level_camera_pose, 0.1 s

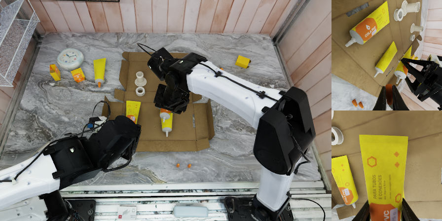R 22 612 322, -16 98 9, 96 18 -23, 40. L -68 568 227, 34 68 64, 26 -73 64, 10. Camera 702, 3 89 45, 100 -3 0
R505653330484598509596518477040 L483642307534568564526427564010

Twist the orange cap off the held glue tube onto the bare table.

R516655328494598519599507491034 L477649299526587542544451575000
